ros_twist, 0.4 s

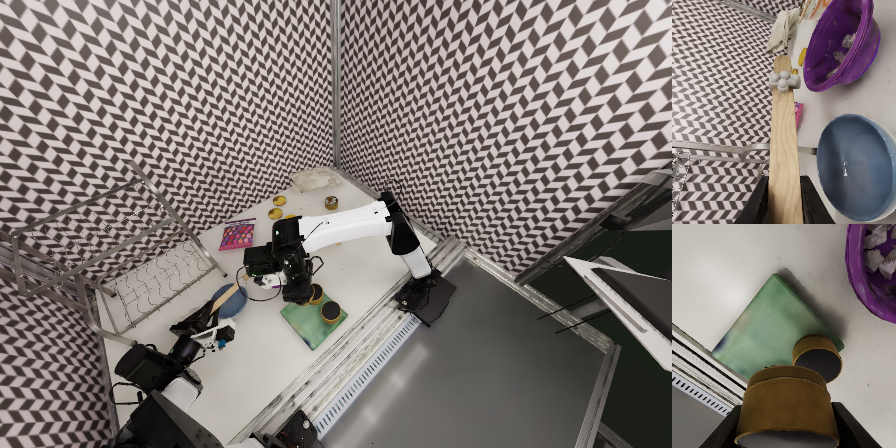R 221 25 148, -6 1 -100, 69 -72 -5, 62. L 368 230 137, 58 -80 -18, -37 -6 -93, 19. Camera -33 141 765, 45 -45 -77, -71 -71 0

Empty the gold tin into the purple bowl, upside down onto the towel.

right_twist: {linear: {x: -0.119, y: 0.106, z: -0.103}, angular: {x: -0.13, y: 0.08, z: 0.16}}
right_gripper: {position: 0.022}
left_twist: {linear: {x: 0.000, y: 0.000, z: 0.000}, angular: {x: 0.00, y: 0.00, z: 0.00}}
left_gripper: {position: 0.000}
